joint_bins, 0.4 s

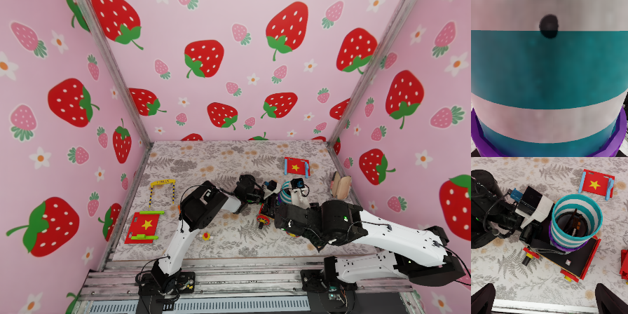R joints 76 67 78 -83 42 63, 161 -133 271, 69 5 -72, 9 -100 1, 96. L joints -45 132 71 60 61 1, 266 -167 129, -27 -96 0, -96 27 -1, 73. Camera -132 66 863, 67 -2 -74, -2 -100 1

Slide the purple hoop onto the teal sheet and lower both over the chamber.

128 128 128 128 128 128 254 127 132 126 129 127 132 181
